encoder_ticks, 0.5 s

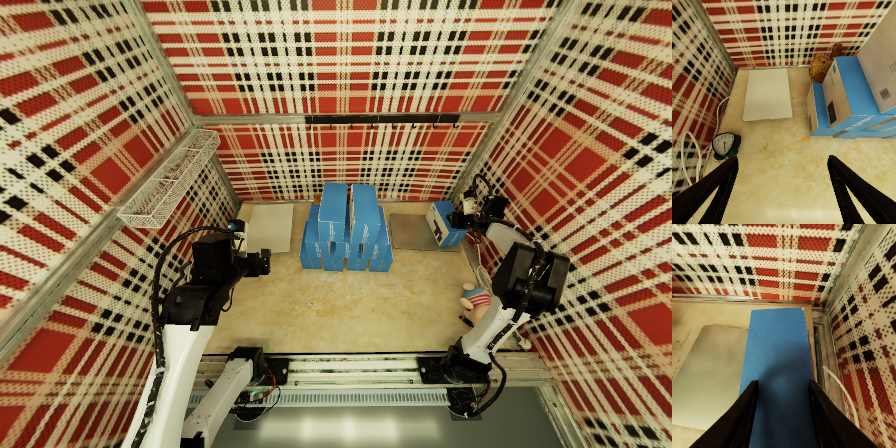R joints -22 113 84 -14 -20 -17, 522 -458 139, 77 4 -64, 5 -100 -1, 53. L joints -3 49 62 -51 -1 -2, 263 298 284, 78 -1 -62, -1 -100 0, 92. Camera -50 53 799, 63 0 -77, -1 -100 -1
1794,3332,3007,1889,1822,1859,53,2019,2603,2752,1469,2033,2027,92

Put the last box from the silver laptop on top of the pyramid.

1781,3273,2728,2400,1753,1940,93,2019,2603,2752,1469,2033,2027,92
